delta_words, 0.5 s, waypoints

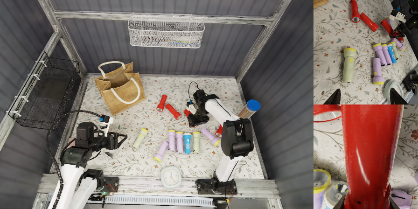R 226 905 419, -13 99 -6, 92 14 36, 46. L -173 771 295, 67 56 48, 74 -57 -37, 62. Camera 968, 0 85 53, 100 0 0

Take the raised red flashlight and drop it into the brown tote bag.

R left 18 up 81 near 10 tipaway 1 ccw 2 tipleft 9 close 46 L right 0 close 1
